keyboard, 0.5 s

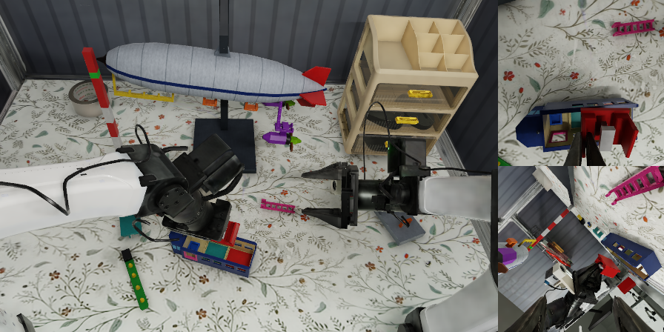R 141 575 403, -96 22 15, 6 73 -68, 61. L -40 602 344, 21 93 29, 94 -12 -31, 3. Camera 696, 4 78 63, 100 -5 0

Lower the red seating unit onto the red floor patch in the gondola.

L> a7 f8 s6 k2 q1 j4 x3
